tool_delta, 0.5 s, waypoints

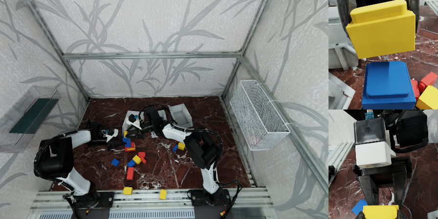R -208 697 397, -95 27 -17, -13 15 98, 30. L -242 768 389, 95 28 12, 12 0 -99, 31. Camera 886, -1 78 63, 100 1 0

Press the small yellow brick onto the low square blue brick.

R487503504501498503470 L500500500500500500469
